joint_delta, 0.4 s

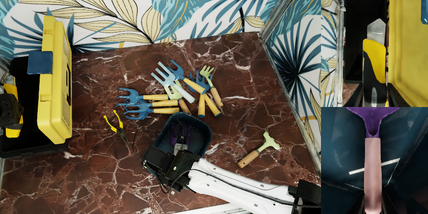R joints 52 102 66 -53 4 70, 199 -64 38, 5 -4 -100, -29 -96 2, 24. L joints 2 100 120 -83 -3 1, 389 328 295, 44 6 -90, 4 -100 -5, 34. Camera 145 1 757, 39 -6 -92, -16 -99 0

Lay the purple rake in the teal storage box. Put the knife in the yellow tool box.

R498496488519508492476 L526553460578492534466
